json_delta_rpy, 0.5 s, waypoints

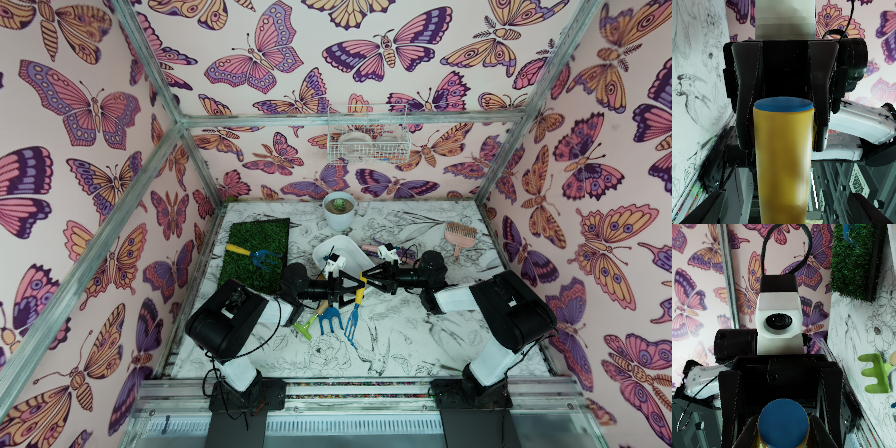R 272 -26 182, 4 100 -1, -1 -1 -100, 24. L 228 -6 184, -3 -100 0, 0 0 100, 66. Camera -121 56 905, 63 1 -77, -1 -100 -1

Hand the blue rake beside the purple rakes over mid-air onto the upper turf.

{"right": {"position": {"x": 0.0, "y": 0.0, "z": -0.3}, "rotation": {"roll": 0.1, "pitch": -0.1, "yaw": 0.0}, "grip": 0.00}, "left": {"position": {"x": 0.0, "y": 0.0, "z": -2.5}, "rotation": {"roll": 0.5, "pitch": 0.8, "yaw": 0.0}, "grip": 0.01}}
